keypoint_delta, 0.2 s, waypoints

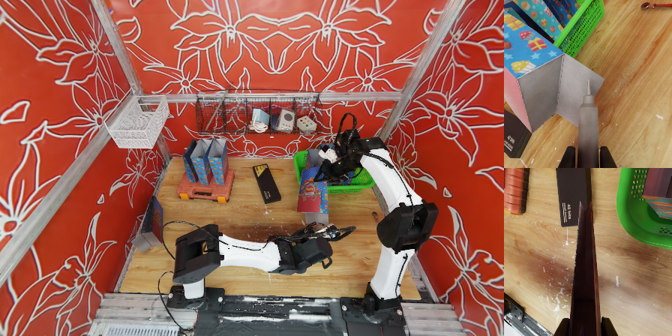R 248 651 525, -51 84 17, 86 49 15, 25. L 205 731 345, 47 49 73, 55 49 -68, 17. Camera 881, -2 74 67, 100 2 0

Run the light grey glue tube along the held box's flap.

R500500500504502501496498500 L506503504497497503503502497
